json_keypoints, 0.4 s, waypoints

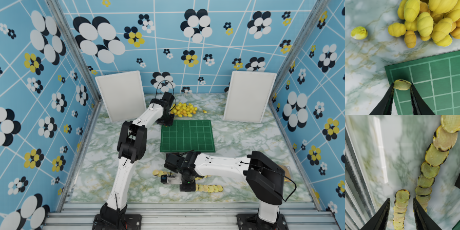R 152 8 29, 0 3 -100, 100 0 0, 45. L 509 108 25, 28 -6 -96, -23 -97 0, 31. Camera -114 62 882, 62 1 -78, 0 -100 -1
{"right": {"points": [151.2, 3.8, 148.6, 119.0, 7.7, 28.6, 184.1, 7.4, 28.7]}, "left": {"points": [475.4, 115.8, 139.3, 503.6, 83.4, 24.4, 515.3, 133.0, 24.6]}}

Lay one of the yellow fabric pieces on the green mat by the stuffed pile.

{"right": {"points": [151.1, 3.4, 145.8, 118.5, 7.0, 26.0, 183.4, 6.7, 25.8]}, "left": {"points": [476.0, 115.0, 139.3, 505.4, 87.9, 24.4, 514.6, 127.1, 24.6]}}
